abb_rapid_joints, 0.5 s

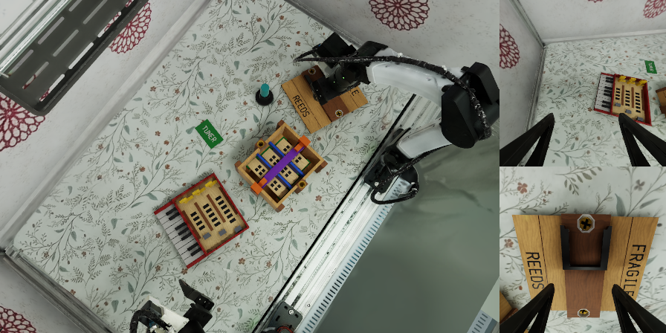R joints -10 87 51 -46 2 14, 272 -360 54, 16 -7 -98, -41 -91 0, 78. L joints 14 50 49 -41 14 13, 270 330 227, 76 -7 -64, -10 -100 -1, 89. Camera 219 106 985, 11 -15 -98, -81 -59 0
T_ROB_R: MoveAbsJ [-10.4,87.2,50.7,-45.8,1.8,14.2], vmax, fine, tool0;
T_ROB_R: g_MoveTo 78.1;
T_ROB_L: MoveAbsJ [14.3,49.8,48.6,-40.9,14.5,13.0], vmax, fine, tool0;
T_ROB_L: g_MoveTo 88.7;

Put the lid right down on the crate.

T_ROB_R: MoveAbsJ [-10.9,89.7,48.5,-41.3,1.7,13.7], vmax, fine, tool0;
T_ROB_R: g_MoveTo 73.6;
T_ROB_L: g_MoveTo 89.4;
